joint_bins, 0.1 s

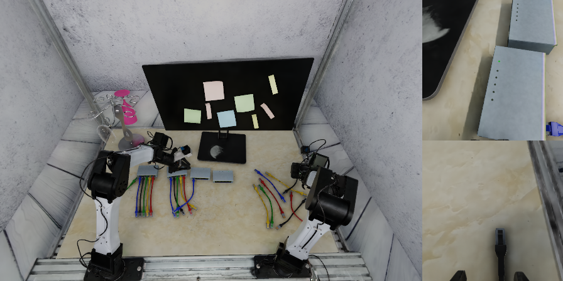R joints -28 103 48 9 -16 -16, 408 -469 55, 73 -7 -68, -10 -99 0, 34. L joints -15 125 84 -24 47 57, 427 64 55, 8 -78 -62, -99 -12 2, 12. Camera -146 -47 877, 67 -1 -74, -1 -100 -1

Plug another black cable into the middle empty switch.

127 132 128 132 128 127 102 128 128 128 128 128 128 33
